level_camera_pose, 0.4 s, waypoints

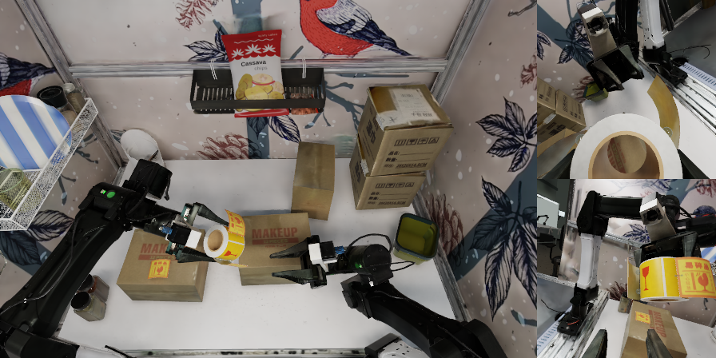R 11 596 276, -98 -17 -14, -10 -25 96, 29. L -113 564 314, 91 37 -18, -36 50 -79, 67. Camera 909, -1 76 65, 100 1 0
R503649319402483486490475596029 L472641329591537482464550421067

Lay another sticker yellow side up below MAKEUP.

R496649319402481491495476597030 L472641329591537482464550421056
